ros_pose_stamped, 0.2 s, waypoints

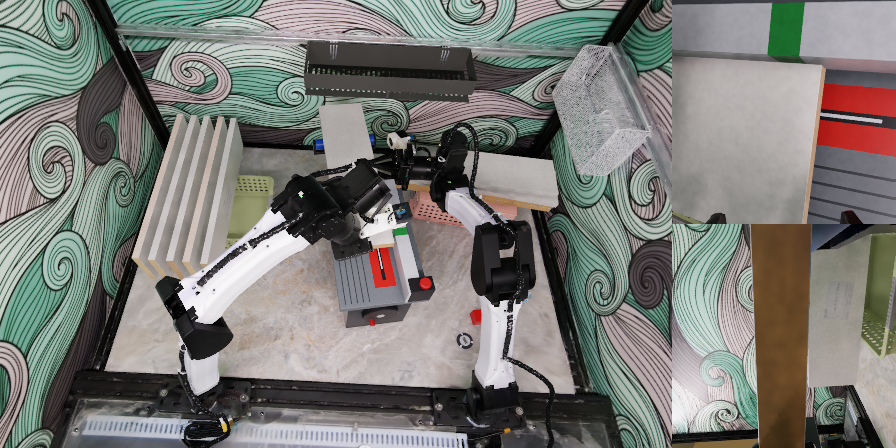R 492 -48 248, 0 100 -1, -6 -1 -100, 15. L 265 -13 312, 34 -30 -89, -92 -28 -26, 50. Camera -122 28 1000, 51 0 -86, 4 -100 2
right_pose: {position: {x: 0.4921, y: -0.0479, z: 0.2485}, orientation: {x: -0.710, y: 0.020, z: 0.020, w: 0.704}}
right_gripper: {position: 0.0152}
left_pose: {position: {x: 0.2649, y: -0.0132, z: 0.3115}, orientation: {x: 0.764, y: -0.601, z: 0.235, w: 0.013}}
left_gripper: {position: 0.0497}

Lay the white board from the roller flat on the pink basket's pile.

right_pose: {position: {x: 0.4873, y: -0.0462, z: 0.2741}, orientation: {x: -0.706, y: 0.000, z: -0.001, w: 0.708}}
right_gripper: {position: 0.0000}
left_pose: {position: {x: 0.2648, y: -0.0131, z: 0.3115}, orientation: {x: 0.764, y: -0.601, z: 0.235, w: 0.013}}
left_gripper: {position: 0.0495}
